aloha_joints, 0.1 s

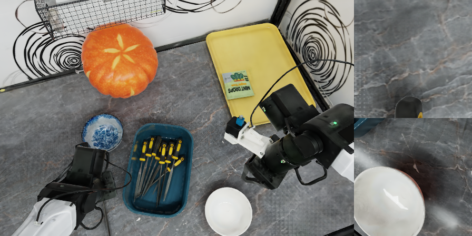R joints 11 79 65 -70 -20 -17, 234 -201 164, 4 35 -93, 48 -83 -29, 25. L joints -26 107 61 -28 -7 -26, 350 152 22, 31 -2 -95, -1 -100 1, 14. Camera 148 -3 754, 41 -13 -90, -31 -95 0
[-0.461, 1.869, 1.063, -0.482, -0.118, -0.452, 0.16, 0.190, 1.381, 1.142, -1.220, -0.342, -0.292, 0.29]

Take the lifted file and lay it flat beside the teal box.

[-0.463, 1.900, 1.049, -0.446, -0.138, -0.458, 0.00, 0.160, 1.377, 1.081, -1.241, -0.302, -0.426, 0.30]
